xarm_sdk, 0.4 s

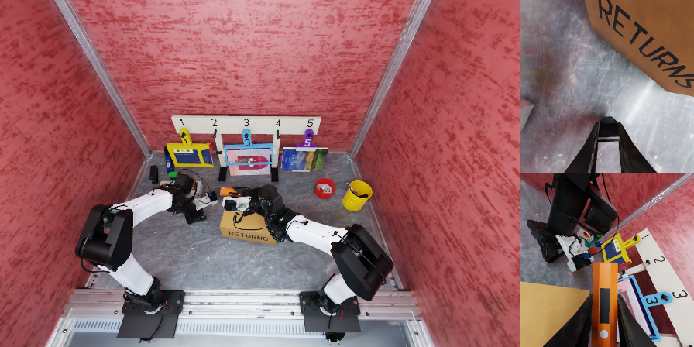R 322 31 220, 59 78 -22, 58 -22 79, 28. L 316 185 48, 16 -32 -94, -88 -48 1, 25. Camera -125 -63 881, 63 0 -77, 1 -100 0
right.set_servo_cartesian([322.4, 31.2, 220.2, 105.6, -35.4, 133.5])
right.set_gripper_position(247)
left.set_servo_cartesian([316.4, 185.1, 47.9, 179.3, -20.7, -61.2])
left.set_gripper_position(225)

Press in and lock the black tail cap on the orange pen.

right.set_gripper_position(0)
left.set_servo_cartesian([318.1, 184.6, 63.6, 179.9, -21.4, -61.4])
left.set_gripper_position(0)
